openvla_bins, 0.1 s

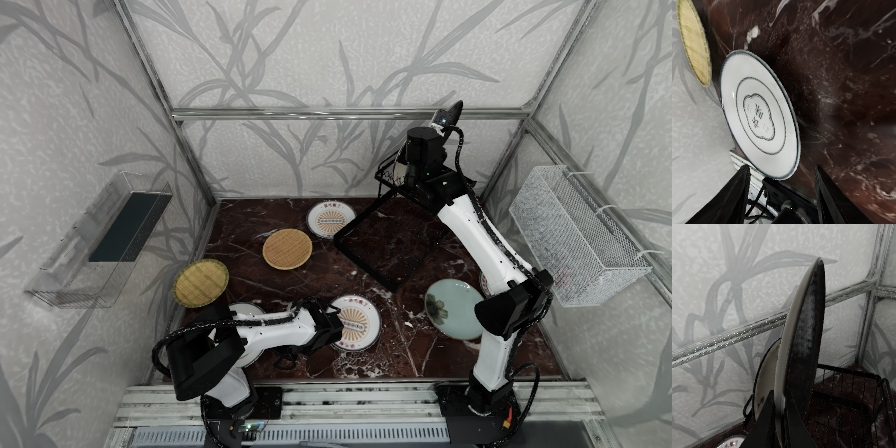R 232 -212 754, 30 -63 72, 92 39 -5, 7. L -183 320 795, -63 27 73, 70 61 38, 51. Camera 883, 0 -64 -77

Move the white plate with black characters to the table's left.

129 128 130 128 128 128 1 128 128 128 128 128 128 135
